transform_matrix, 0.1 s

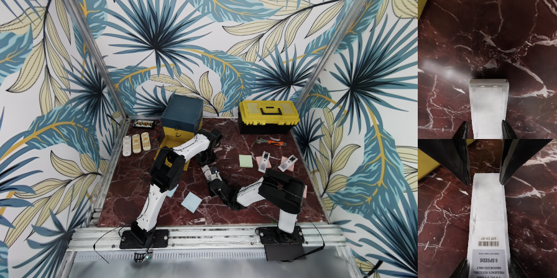R 270 0 13, 74 32 -60, 40 -92 0, 40. L 347 36 49, 0 0 -100, 41 -91 -1, 32. Camera -113 76 901, 60 -6 -80, -3 -100 5
right matrix: 0.549 0.397 0.736 0.270 0.235 -0.918 0.320 0.000 0.802 -0.003 -0.597 0.013; gripper: 0.040
left matrix: 0.913 0.407 -0.004 0.347 0.408 -0.913 0.004 0.036 -0.002 -0.006 -1.000 0.049; gripper: 0.032

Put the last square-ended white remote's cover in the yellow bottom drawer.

right matrix: 0.558 0.393 0.731 0.268 0.247 -0.920 0.306 -0.003 0.793 0.010 -0.610 0.009; gripper: 0.000
left matrix: 0.914 0.406 -0.007 0.346 0.406 -0.914 0.004 0.036 -0.005 -0.007 -1.000 0.050; gripper: 0.031
